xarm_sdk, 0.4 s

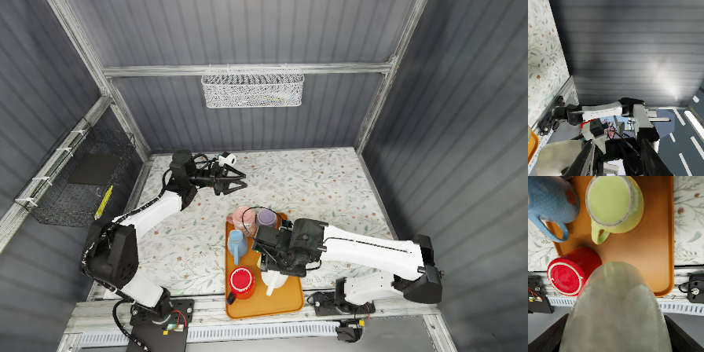R 74 -83 187, 10 18 -98, -13 -97 -19, 76. L 307 20 313, -15 -99 0, 2 -1 100, 39. Camera -142 -37 874, 64 -2 -77, -4 -100 -1
right.set_servo_cartesian([74.1, -83.3, 186.5, -169.1, -4.2, -8.2])
right.set_gripper_position(708)
left.set_servo_cartesian([306.7, 19.6, 313.4, 90.2, 1.1, -8.4])
left.set_gripper_position(363)

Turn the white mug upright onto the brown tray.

right.set_servo_cartesian([132.6, -37.8, 216.7, -137.7, -4.4, -4.7])
right.set_gripper_position(327)
left.set_servo_cartesian([301.5, 20.9, 316.4, 90.1, 1.2, -9.1])
left.set_gripper_position(359)
